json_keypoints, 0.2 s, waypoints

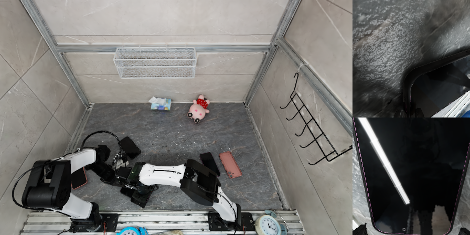R 110 82 29, -5 1 -100, 91 -41 -5, 80. L 162 218 21, -26 -49 -83, -32 -77 56, 13. Camera -117 -57 888, 64 -1 -77, -1 -100 0
{"right": {"points": [116.5, 81.1, 148.7, 64.5, 102.7, 31.4, 155.7, 61.3, 26.3]}, "left": {"points": [193.1, 277.0, 121.0, 157.1, 205.0, 30.6, 167.5, 230.4, 12.2]}}

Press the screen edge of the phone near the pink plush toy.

{"right": {"points": [115.0, 80.3, 146.0, 62.4, 100.7, 28.9, 153.9, 61.1, 23.5]}, "left": {"points": [195.9, 273.1, 120.7, 164.0, 201.3, 28.6, 174.7, 227.1, 10.7]}}
